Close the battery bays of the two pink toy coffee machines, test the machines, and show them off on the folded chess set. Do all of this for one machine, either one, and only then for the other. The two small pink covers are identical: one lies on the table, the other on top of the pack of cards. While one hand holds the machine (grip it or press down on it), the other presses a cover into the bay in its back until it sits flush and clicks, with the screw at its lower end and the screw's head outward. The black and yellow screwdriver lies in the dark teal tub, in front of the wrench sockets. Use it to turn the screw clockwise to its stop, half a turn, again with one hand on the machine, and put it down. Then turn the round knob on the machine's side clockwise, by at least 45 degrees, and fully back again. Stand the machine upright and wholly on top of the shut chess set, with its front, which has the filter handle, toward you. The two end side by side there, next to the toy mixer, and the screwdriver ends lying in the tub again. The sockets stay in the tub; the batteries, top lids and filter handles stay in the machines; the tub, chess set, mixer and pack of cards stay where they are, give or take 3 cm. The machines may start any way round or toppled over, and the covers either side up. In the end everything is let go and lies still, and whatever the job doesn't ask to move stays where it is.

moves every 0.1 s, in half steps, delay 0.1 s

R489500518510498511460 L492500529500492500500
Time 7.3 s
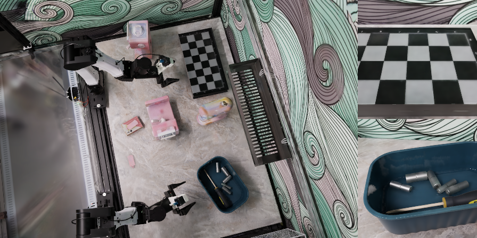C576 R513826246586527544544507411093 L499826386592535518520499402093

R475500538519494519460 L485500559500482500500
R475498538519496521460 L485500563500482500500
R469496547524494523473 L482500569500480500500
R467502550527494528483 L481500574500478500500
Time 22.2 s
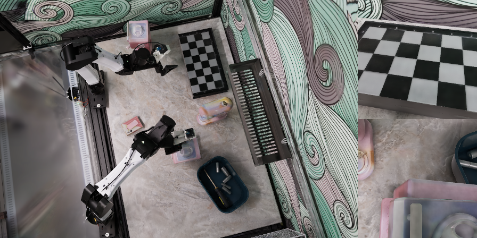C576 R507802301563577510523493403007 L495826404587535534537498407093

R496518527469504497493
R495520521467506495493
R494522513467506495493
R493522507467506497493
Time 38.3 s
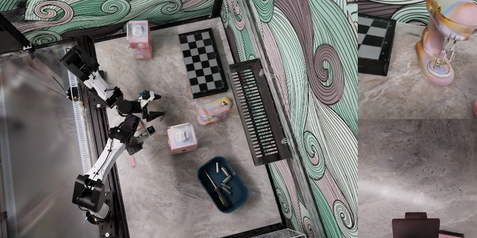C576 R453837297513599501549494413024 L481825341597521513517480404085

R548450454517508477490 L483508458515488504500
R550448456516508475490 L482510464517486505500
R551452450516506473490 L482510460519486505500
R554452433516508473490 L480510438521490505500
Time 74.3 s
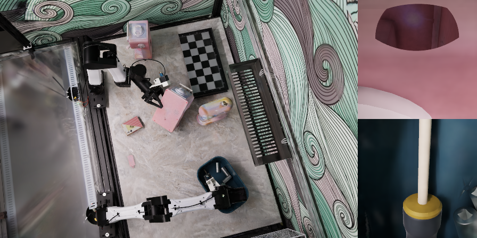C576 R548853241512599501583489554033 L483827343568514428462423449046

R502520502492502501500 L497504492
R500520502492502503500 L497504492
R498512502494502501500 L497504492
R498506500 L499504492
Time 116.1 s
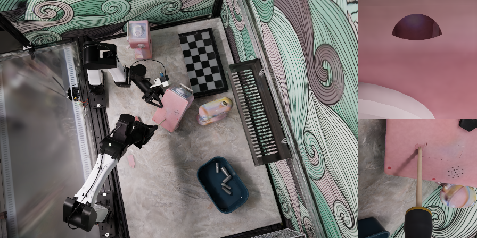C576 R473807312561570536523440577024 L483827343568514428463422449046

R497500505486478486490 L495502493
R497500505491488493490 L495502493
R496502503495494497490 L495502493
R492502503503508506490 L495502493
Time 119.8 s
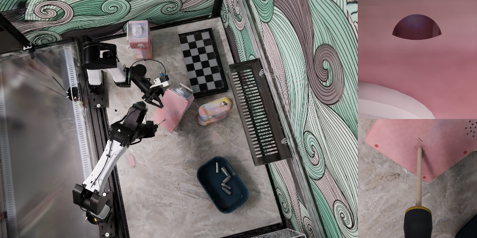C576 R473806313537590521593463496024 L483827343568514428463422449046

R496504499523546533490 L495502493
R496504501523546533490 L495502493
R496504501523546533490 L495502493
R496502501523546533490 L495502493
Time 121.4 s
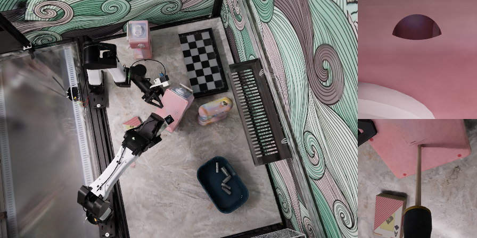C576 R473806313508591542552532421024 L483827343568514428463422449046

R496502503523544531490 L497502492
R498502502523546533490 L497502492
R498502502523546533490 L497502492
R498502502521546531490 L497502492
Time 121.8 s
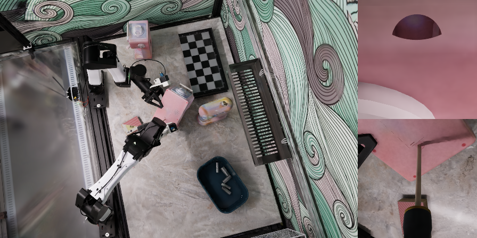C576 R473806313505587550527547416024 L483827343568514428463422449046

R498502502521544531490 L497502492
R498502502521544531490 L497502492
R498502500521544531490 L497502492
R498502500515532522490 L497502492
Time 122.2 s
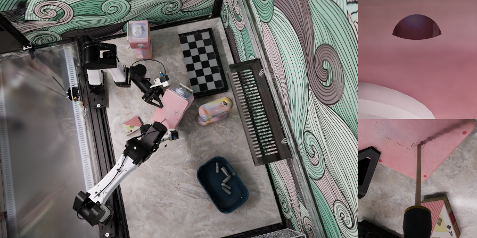C576 R473806313504582557501557418024 L483827343568514428463422449046

R500502500510520515490 L497502492
R500502500505510507490 L497502492
R500504498503506504490 L497502492
R500504498 L497502492
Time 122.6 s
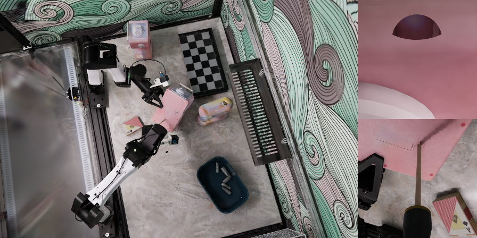C576 R473806313504580560490560420024 L483827343568514428463422449046

R501504496 L497502492
R501504496 L497502492
R501504496 L497502492
R501504496 L497502492
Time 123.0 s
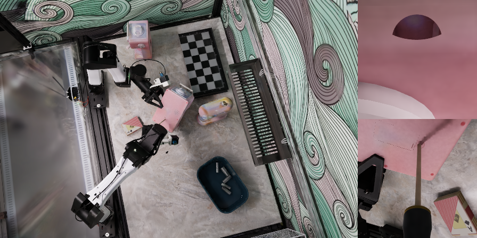C576 R473806313504580560489560421024 L483827343568514428463422449046

R501504496 L497504492
R501504496 L497502492
R499504496502504502490 L497502492
R499504496505508503490 L497502492
R500504498507512507490 L497502492
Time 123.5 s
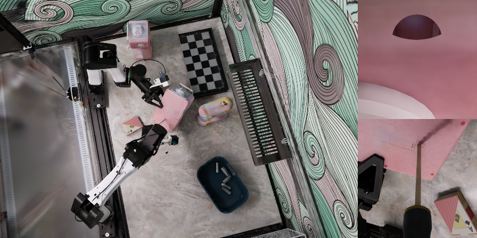C576 R473806313505579561488561421024 L483827343568514428463422449046

R502502498507514509490 L497502492
R502502498508516511490 L497502492
R500502498508516511490 L497502492
R500502498508516511490 L497502492
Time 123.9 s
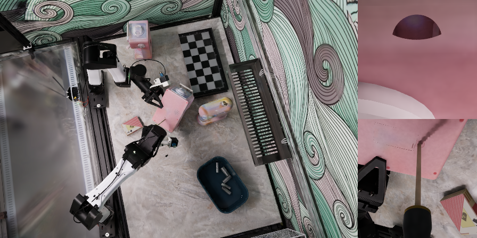C576 R473806313505578563481562424024 L483827343568514428463422449046

R500502498508516511490 L497504492
R500502498508516511490 L497502492
R500502498508518511490 L497502492
R500502498508518511490 L497502492
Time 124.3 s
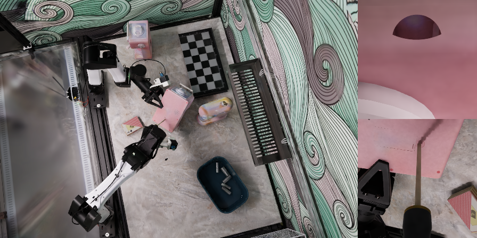C576 R473806313506575565471564429024 L483827343568514428463422449046

R502502498508518511490 L497504492
R500500500500500500490 L497502492
R500500500500500500490 L497502492
L497504492
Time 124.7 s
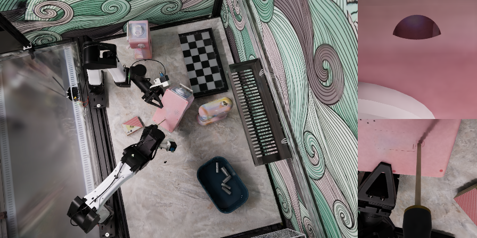C576 R473806313507574567466565432024 L483827343568514428463422449046

L497504492
R502500498497492494490 L497502492
R502500498492486489490 L497502492
R502500498490480485490 L497502492
R502500498489476483490 L497502492
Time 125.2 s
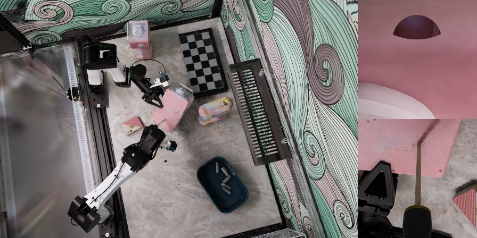C576 R473806313506575566469564430024 L483827343568514428463422449046

R502502498492480485490 L497502492
R502502498494486489490 L497502492
R499496494497492492490 L497504492
R497490492497494494490 L497502492
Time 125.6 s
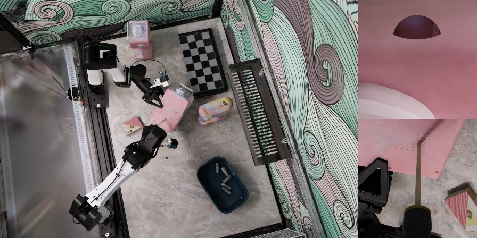C576 R473806313505577564477563426024 L483827343568514428463422449046

R494484489497496494490 L497502492
R492480485 L497502492
R485468478 L497504492
R479454471 L497504494
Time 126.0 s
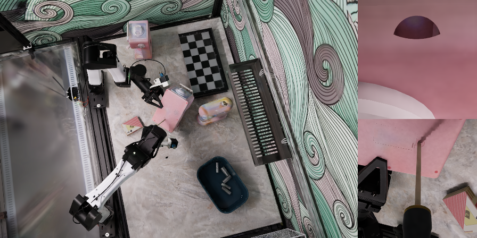C576 R472806313504577563478563425024 L483827343568514428462423449046

R479456471 L497504494
R482458474 L499504496
R489460483503498493490 L499504496
R497458492507498491490 L499504496
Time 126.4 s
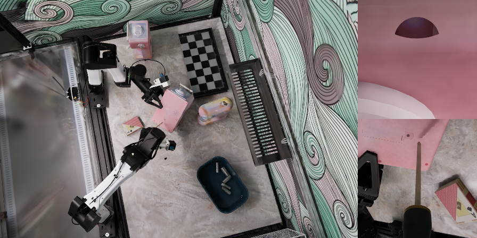C576 R470806310502580560476559423024 L483827343567514427461423449046

R501456496508498489490 L499504496
R504454497510498486490 L499504496
R504458499510498488490 L499504496
R504468501507498491490 L499504496
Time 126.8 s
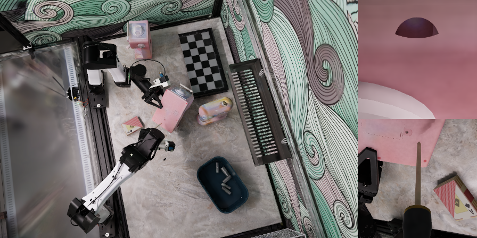C576 R469804309503579561478560423024 L483827343567514427461423449046

R505484503503498493490 L499504496
L499504496
R502508500 L499504496
R502508500 L499504496
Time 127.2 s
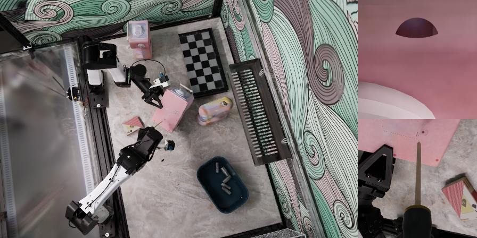C576 R470800309505577563481563425024 L483827343567514427461423449046

R500508500 L499504496
R500506500 L499504496
R500508500 L499504496
R500506500 L499504496
R500506500 L499504496
R500506500 L499504496
R500506500 L499504496
R500506500 L499504496
R500506500 L499504496
R500506500 L499504496
R500506500 L499504496
R500504500 L499504496
L499504496
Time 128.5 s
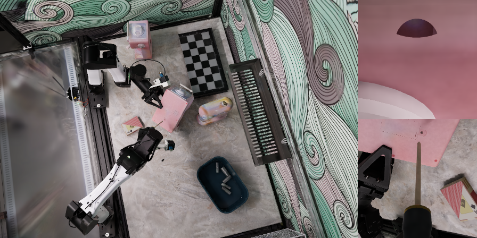C576 R470800309505578563481563424024 L483827343567514427461423449046

L499504496
L499504496
R507502491502496486490 L499504496
R511502480502492471490 L499504496
R516496469504486459490 L499504496
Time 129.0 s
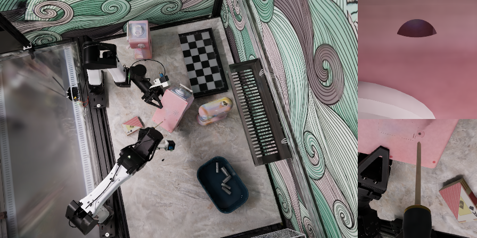C576 R470804308506579561483561423024 L483827343567514427461423449046

R521476468508484448490 L499504496
R530464471511482442490 L499504496
R530466473511482440490 L499504496
R532474473509480440490 L499504496
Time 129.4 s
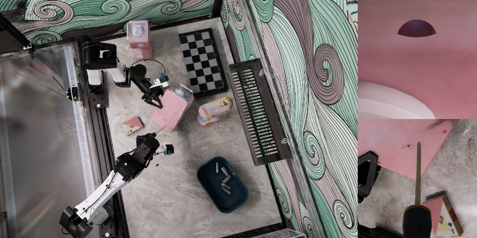C576 R471804303516576563501564423024 L483827343567514427461423449046

R534476472509480440490 L499504496
R536478470509480440490 L499504496
R536480472511478438490 L499504496
R538488472511474440490 L499504496
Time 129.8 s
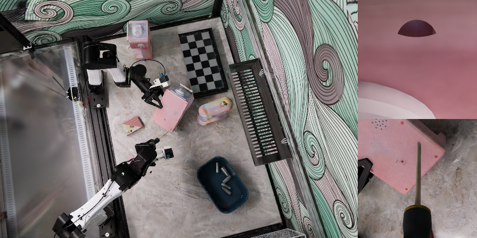C576 R475807296528569566526561425024 L483827343567514427461423449046

R540494472509472440490 L499504496
R542506471509468442490 L501474496499500494490
R541512476510464446490 L503444495500502488490
R530502487511468454490 L503436495500502486490
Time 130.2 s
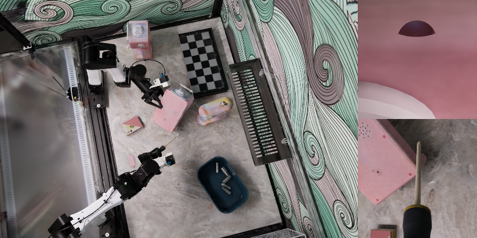C576 R480814289535564568543554427024 L482827343567515427462423449046

R531502491511464456490 L510406498500502474490
R533514489511462456490 L520380501502500459490
R527518490510466462490 L527370502503500453490
R528524486508466462490 L521370495507490442490
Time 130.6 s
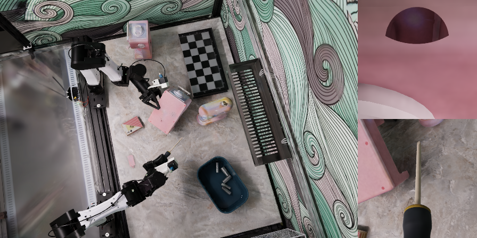C576 R486822282536557573560546434024 L479824341564519425466420451046

R531520489512462458490 L516376485510480436490
R527512492512464460490 L516386487512476435490
R530520485510462458490 L520394487515462437490
R532518487511458452490 L532390485516448435490
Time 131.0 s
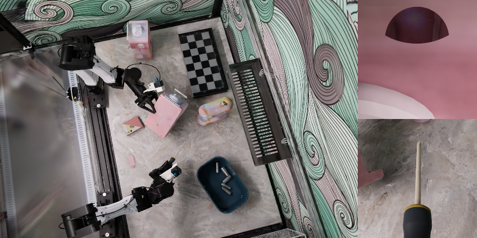C576 R491830278534552578573538443024 L475822334565520426461426446046

R525506494510466460490 L540386496511452438490
R527508492510464458490 L552372496509444440490
R531506491511460452490 L568360498507434442490
R526502496510466462490 L567356504501442443490
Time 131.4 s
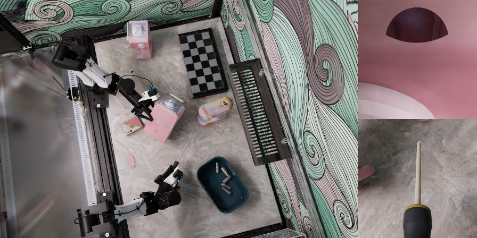C576 R495837274531547583584528453024 L473824327572525436463436433046

R518488501510478470490 L567350516492454445490
R506464513511482476490 L566356536482460448490
R504464516509486482490 L560354533478466449490
R502470514508490489490 L554350522476476447490
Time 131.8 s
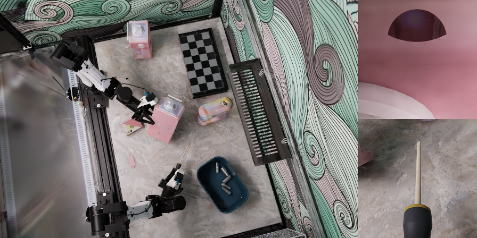C576 R498839272529543586590519460024 L474825326580529447468445423046

R502472512507492493490 L551350516476478449490
R502476510507494495490 L545356513476482449490
R516500496506486485490 L539366490487474453490
R530526481504478473490 L532388469498466460490
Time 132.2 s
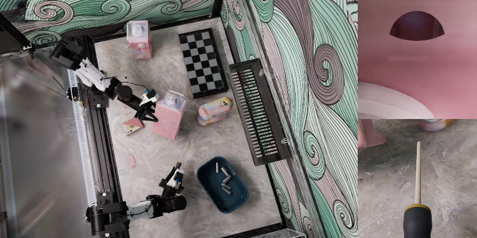C576 R498837273527540588592517464024 L479817328586521453470446421046

R535552476502476471490 L525416452510460470490
R528572471500480476490 L525446454517456479490
R508566485499484482490 L533482475524448488490
R499556494500488488490 L535504489529446493490
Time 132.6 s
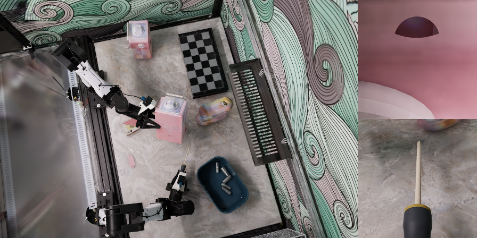C576 R504845270522535591597504475024 L483805316594512468476458413046

R495550497501494494490 L534512495532448495490
R497550496 L532512495532450497490
R497538494 L531514491532454497490
R497524494 L529520490534456499490
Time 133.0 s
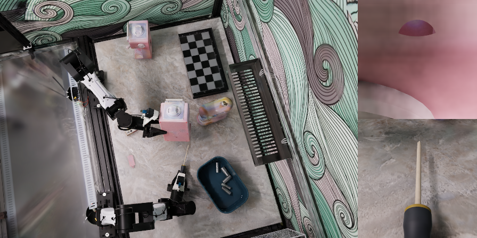C576 R504851271521534592598500478024 L489808312599515492496475403046

R497514494 L521534495528462500490
R497512494 L512546500522470501490
R495514493499502506490 L503552508514480500490
R495516493499502506490 L500552510506486499490
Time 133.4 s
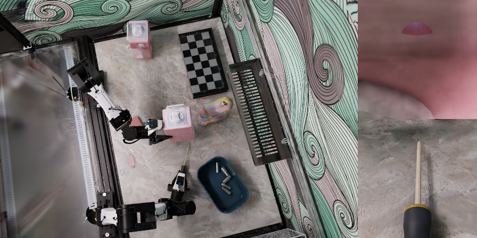C576 R504851271521533592598498478024 L493814310598517508510490401046

R493516495499502508490 L499546506499492496490
R493514497499502508490 L496542503495494493490
R494510499 L496544503493494493490
R496506499 L493548507495494495490
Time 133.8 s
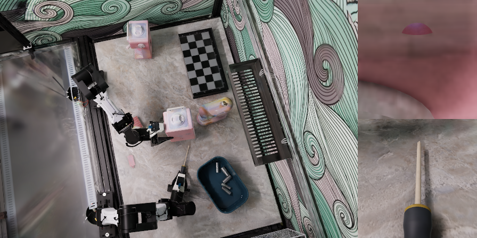C576 R504852270521534592597499478024 L494820310598517510512492401046

R496506499 L489552510500496500490
R496504499 L486552512502498502490
R498504498 L484550515505498505490
R498504498 L484540513
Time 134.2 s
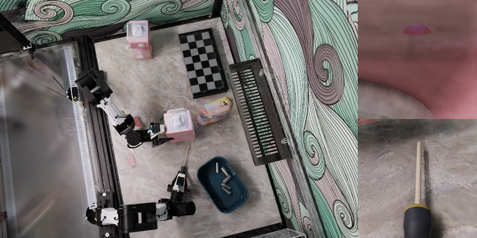C576 R504853270521534592597500478024 L494825310598518511512494401046

R498504498 L486538512505500503490
R498504498 L484542513505500505490
R498504498 L484548513507500507490
R498504498 L483548511507500507490
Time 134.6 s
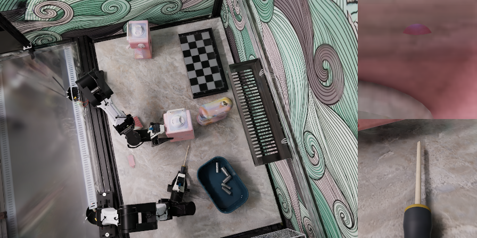C576 R504853270521534592597500478024 L493827311598519511512496401046

R498504498 L483550511509500509490
R498504500 L483552511509502509490
L483546511507502507490
L483540511505502505490
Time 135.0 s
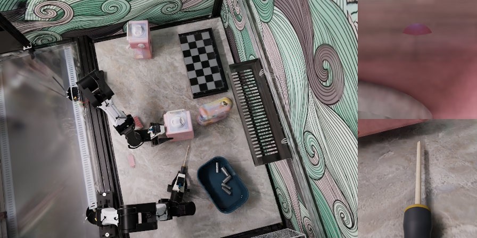C576 R504853270521534592597501478024 L493829311597521512512499401046

L485534508505500505490
L487532508
L487530506
L487528506
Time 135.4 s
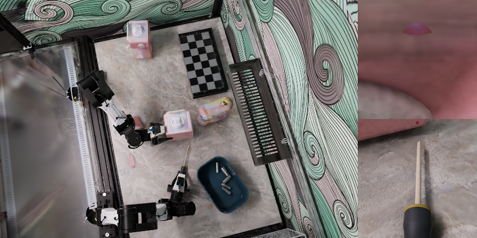C576 R504853270521534592597501477024 L492831312597522512512501401046

L489524506
L493516505
L497512505
L497510505
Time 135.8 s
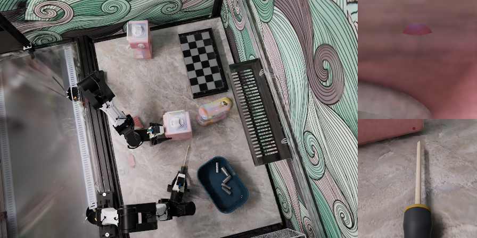C576 R504853270521534592597501477024 L491832312597522512512502401046

L496510503
L498510502
L498510502
L498510500
